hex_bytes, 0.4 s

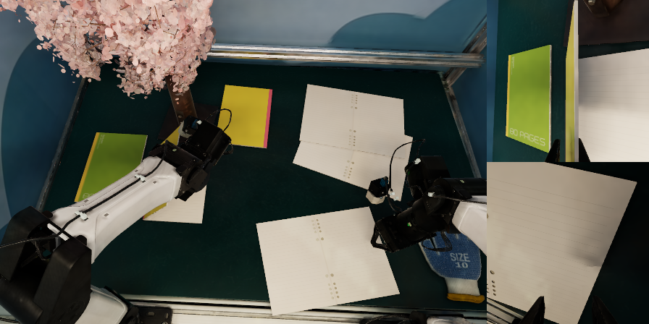R 321 720 176, -20 98 -5, 92 20 35, 41. L -171 673 343, -44 74 51, 84 54 -5, 13. Camera 781, 1 89 46, 100 -1 0

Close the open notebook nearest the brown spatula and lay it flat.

80C8288097FA81281E9037EB9A183C7297FF768A58
